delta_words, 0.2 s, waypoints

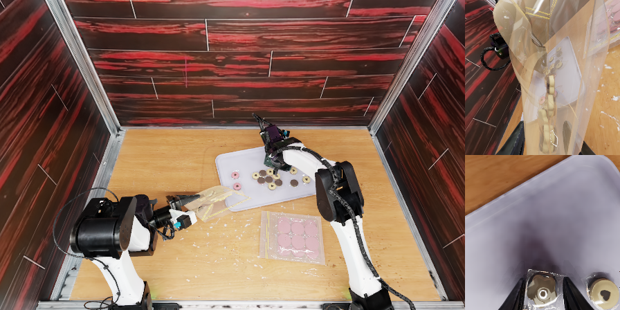R 184 875 660, 17 87 46, 95 -1 -32, 36. L -113 792 435, 87 10 48, 25 76 -61, 36. Camera 899, 0 78 63, 100 0 0

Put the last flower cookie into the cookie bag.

R left 1 down 6 near 2 tipnear 1 ccw 1 close 6 L right 0 tipaway 0 close 4
